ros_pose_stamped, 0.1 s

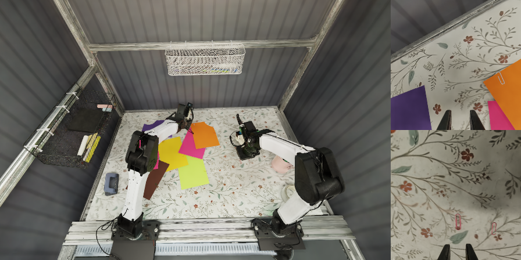R 326 -215 62, 18 5 -98, 25 -97 -1, 17. L 580 107 80, 72 -3 -69, -32 -90 -29, 20. Camera -79 23 821, 62 2 -79, -1 -100 -3
right_pose: {position: {x: 0.3256, y: -0.2146, z: 0.0623}, orientation: {x: -0.988, y: -0.125, z: -0.094, w: 0.016}}
right_gripper: {position: 0.0172}
left_pose: {position: {x: 0.5801, y: 0.1071, z: 0.0805}, orientation: {x: -0.896, y: 0.208, z: -0.385, w: 0.071}}
left_gripper: {position: 0.0197}

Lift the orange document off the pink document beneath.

right_gripper: {position: 0.0170}
left_pose: {position: {x: 0.5870, y: 0.0800, z: 0.0685}, orientation: {x: -0.927, y: 0.094, z: -0.362, w: 0.026}}
left_gripper: {position: 0.0187}
